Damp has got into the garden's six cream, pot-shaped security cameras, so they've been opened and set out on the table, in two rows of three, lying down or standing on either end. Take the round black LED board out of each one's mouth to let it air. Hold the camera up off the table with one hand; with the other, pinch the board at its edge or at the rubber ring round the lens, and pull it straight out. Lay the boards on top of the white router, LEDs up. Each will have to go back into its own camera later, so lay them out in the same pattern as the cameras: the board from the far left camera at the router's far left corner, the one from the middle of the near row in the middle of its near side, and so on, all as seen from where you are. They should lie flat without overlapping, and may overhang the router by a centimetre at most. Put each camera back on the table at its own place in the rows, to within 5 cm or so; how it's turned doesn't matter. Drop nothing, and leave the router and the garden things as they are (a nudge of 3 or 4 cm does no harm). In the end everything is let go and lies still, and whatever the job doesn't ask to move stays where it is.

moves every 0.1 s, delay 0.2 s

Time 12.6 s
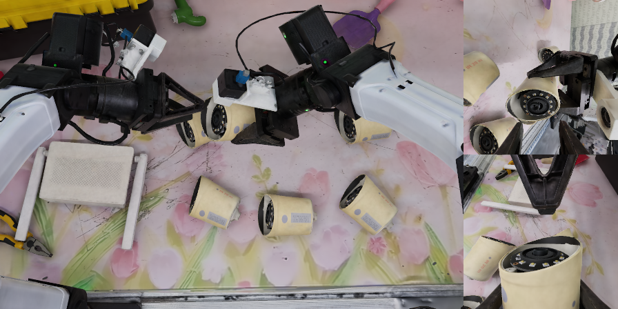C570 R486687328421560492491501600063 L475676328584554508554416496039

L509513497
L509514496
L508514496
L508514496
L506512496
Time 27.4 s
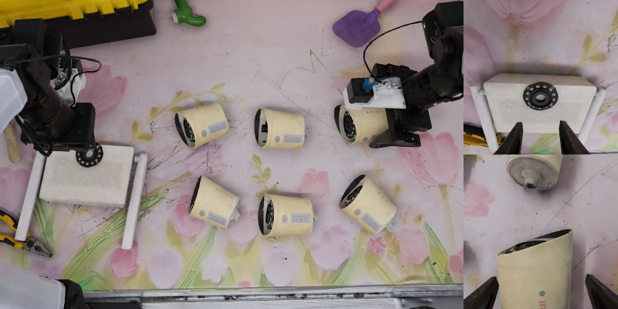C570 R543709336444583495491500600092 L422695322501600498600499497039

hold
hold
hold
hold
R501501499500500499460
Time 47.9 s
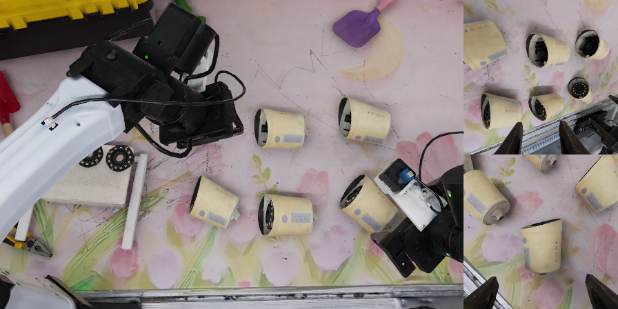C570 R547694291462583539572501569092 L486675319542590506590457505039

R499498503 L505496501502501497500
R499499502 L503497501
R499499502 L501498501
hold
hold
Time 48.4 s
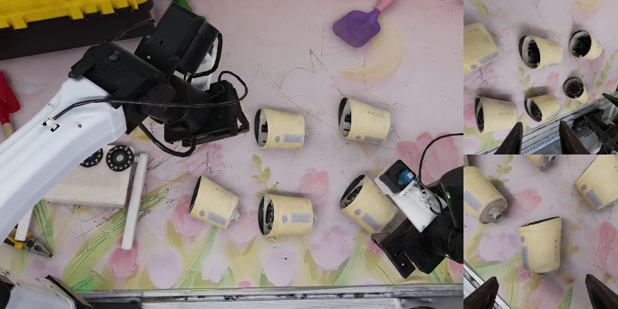C570 R547694292462583541573500569092 L488674319545589508589455502039

L499500498
L499500498
L498500498
L498500498
L498500498
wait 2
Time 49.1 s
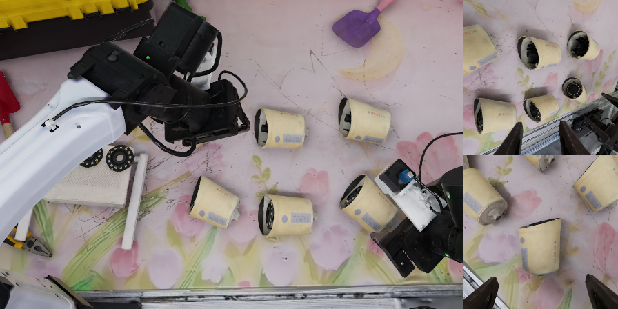C570 R547694292462583541573500569092 L488674319546589508589454502039

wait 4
R494513505
R489523509500498500500
R487529511
R490517511
R490508515505501502500
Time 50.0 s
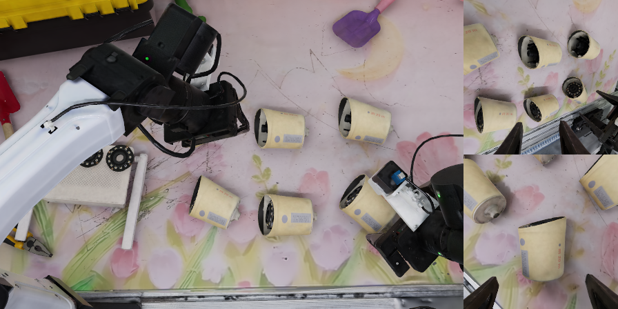C570 R546702292462586536571502570092 L488674319546589508589454502039

R490505516506502502500
R491508515505501502500
R493510512503502501500
R494507511503502501500
R494504510503502501500
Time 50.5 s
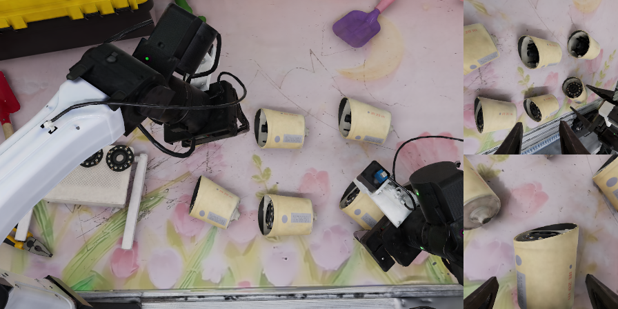C570 R543707295462585536570501571092 L488674319546589508589454502039

R494503509504501501500
R496505508503501501500
R496507506
R497504505
R498501504
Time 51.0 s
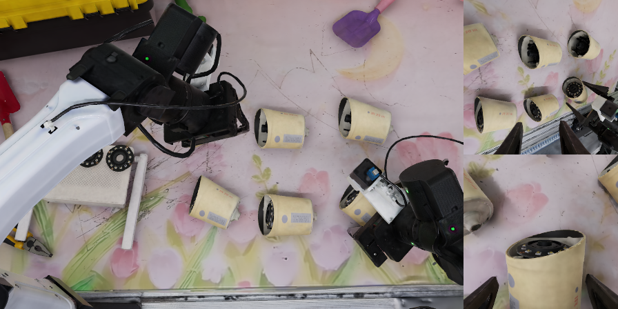C570 R541710298461584537570501571092 L488674319545589508589454502039

R499498504
R500499502
hold
hold
hold
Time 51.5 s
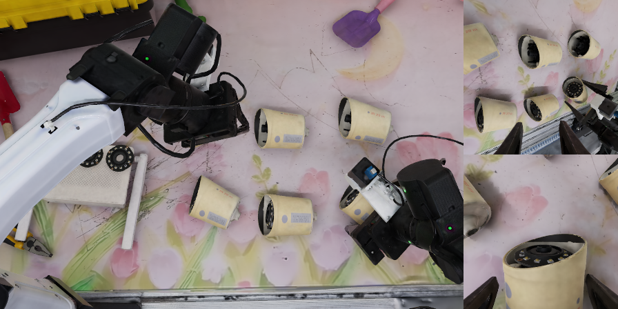C570 R540710298461583539570500571092 L488674319545589508589454502039

hold
hold
hold
hold
R500499500500500500460
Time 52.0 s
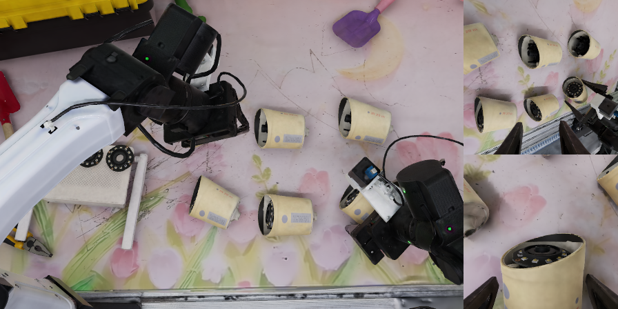C570 R540710298461584539571500570092 L488674319545589508589454502039

R499500500500500500460
R500500500500500500460
R500500500500500500460
R500500501500500500460
R500500501500500500460
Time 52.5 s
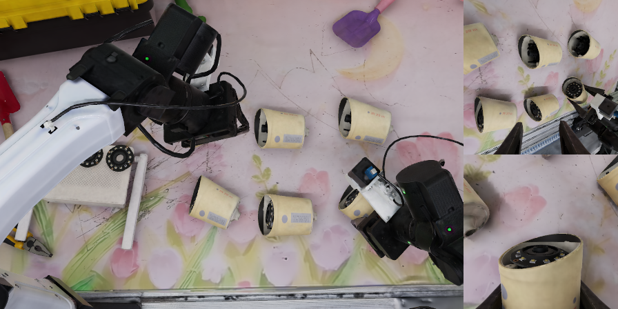C570 R540710298461583539571500570062 L488674319545589508589454502039

R500485501 L502500500501506497500
R500470501 L504501499502512493500
R499466501 L506501498502514492500
R498458503 L507499499504516490500
R500460499 L511497499505519487500
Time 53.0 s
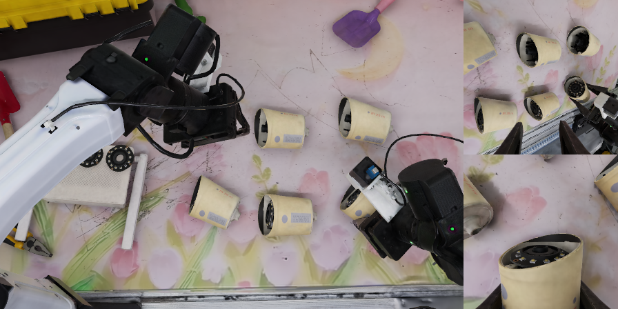C570 R540704299461582541571499570062 L488675318548588505588452497039

R501468496497500498490 L510497500505517488500
R490471501502497500490 L511497499506519487500
R481475504505494502490 L512497499506521485500
R471480510509491504490 L513499498506524484500
R465482517513490506490 L513500499506526483500
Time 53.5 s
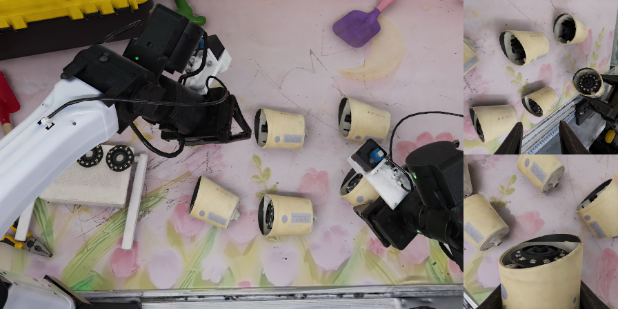C570 R537693299459582541569498573062 L489675317558581498579443479039

R460485522516490508490 L514503498506527483500
R458484525518489509490 L514503497506527482500
R470486521515492507490 L512499498505520486500
R472488519514492506490 L512497498504519486500
R473488517514492506490 L511496499504518487500
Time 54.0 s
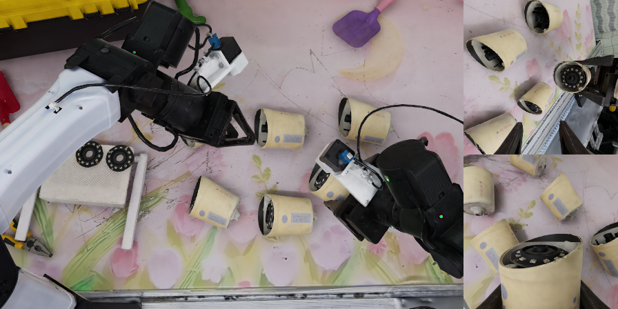C570 R525691304449574544560494580062 L492676316569571486560433456039

R472490515513492506490 L510496500503517487500
R479491512510494505490 L507497500502513489500
R481490511510494505490 L507496499501511490500
R482490510509494505490 L507496500501510491500
R482492508508494504490 L507496501501509491500
